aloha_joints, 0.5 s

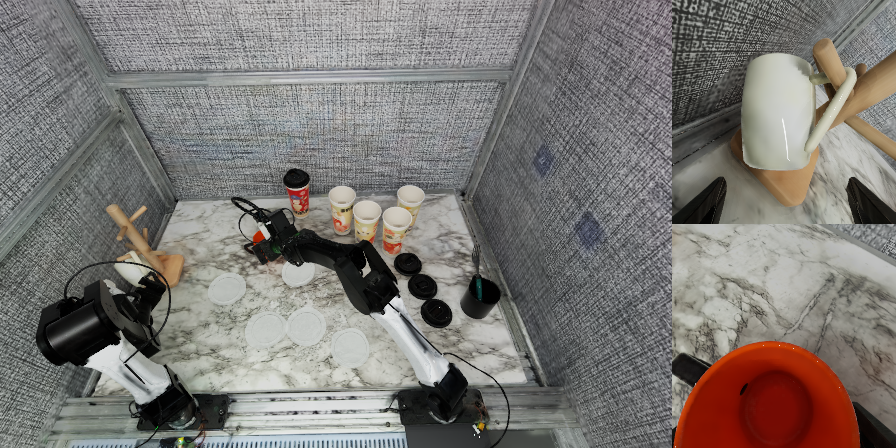R joints 44 145 116 -12 0 0, 474 156 58, 54 52 -66, 70 -72 1, 93. L joints 39 99 13 69 16 -34, 309 494 81, 89 36 -29, 46 -66 60, 87. Camera -170 -67 874, 66 0 -75, -2 -100 -2
[0.686, 1.735, 0.219, 1.210, 0.273, -0.585, 0.93, 0.760, 2.537, 2.033, -0.211, -0.007, -0.006, 1.00]

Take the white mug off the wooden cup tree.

[0.692, 1.750, 0.230, 1.217, 0.264, -0.589, 0.93, 0.757, 2.385, 1.932, -0.256, -0.017, -0.007, 1.00]
